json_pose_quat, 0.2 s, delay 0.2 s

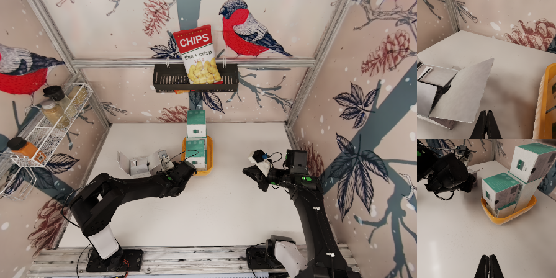R 250 -198 245, 45 78 -43, 87 -50 0, 0. L 366 146 120, 81 45 -38, 48 -87 -1, 0. Camera -117 -47 874, 64 -1 -76, -2 -100 0
{"right": {"position": [0.250, -0.198, 0.245], "rotation": [0.268, -0.731, -0.422, -0.464], "gripper": 0.000}, "left": {"position": [0.366, 0.146, 0.120], "rotation": [0.142, -0.804, -0.206, -0.540], "gripper": 0.000}}

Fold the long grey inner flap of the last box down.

{"right": {"rotation": [0.268, -0.731, -0.423, -0.464]}, "left": {"position": [0.358, 0.175, 0.156], "rotation": [0.133, -0.806, -0.205, -0.540]}}
